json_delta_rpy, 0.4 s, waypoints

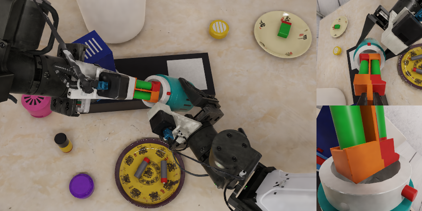R 288 -43 163, 86 50 -10, 43 -63 65, 66. L 258 60 263, 22 -73 -65, -88 14 -45, 5. Camera 3 -2 745, 41 -2 -91, -1 -100 2

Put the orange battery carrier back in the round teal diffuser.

{"right": {"position": {"x": 0.1, "y": -0.1, "z": 1.2}, "rotation": {"roll": 0.2, "pitch": -0.1, "yaw": 0.1}, "grip": 0.26}, "left": {"position": {"x": 2.6, "y": 4.5, "z": -5.0}, "rotation": {"roll": 1.0, "pitch": 0.6, "yaw": 1.6}, "grip": 0.00}}
